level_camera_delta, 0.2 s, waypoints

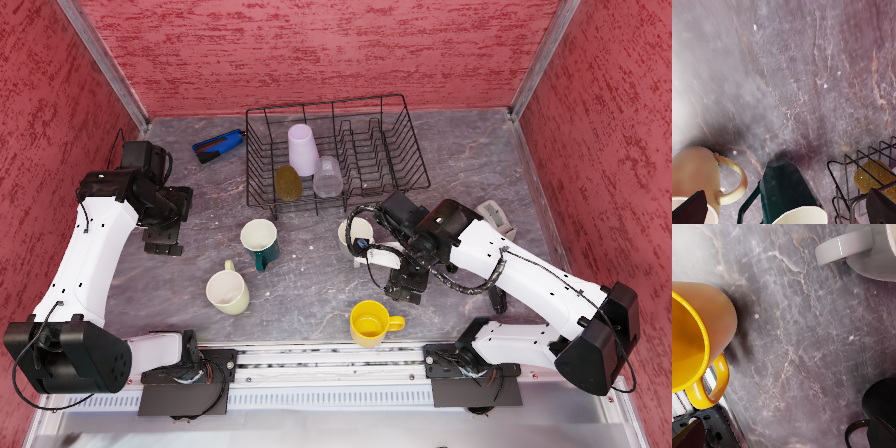R 117 744 306, -14 99 8, 27 -4 96, 94. L -339 703 401, 0 96 27, 9 -26 96, 93. Camera 889, -2 87 50, 100 2 0

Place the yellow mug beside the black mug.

R430500430497410502501 L500500500499499500501
